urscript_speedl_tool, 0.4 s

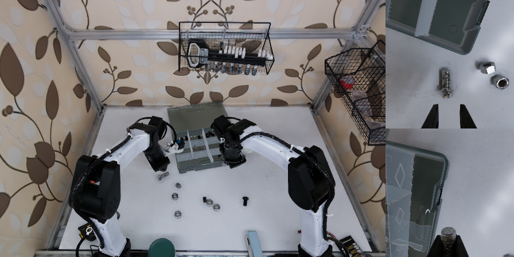R 139 800 485, 4 98 18, 38 15 -91, 15. L -133 799 462, 14 99 6, 53 -2 -85, 24. Camera 889, -1 77 63, 100 1 0

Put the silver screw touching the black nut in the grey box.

speedl(in_tool([0.009, -0.210, 0.069, 0.19, -0.12, 0.34]), a=5) # right
rq_move(255) # right
speedl(in_tool([-0.009, 0.001, 0.043, 0.01, 0.01, 0.00]), a=5) # left
rq_move(191) # left
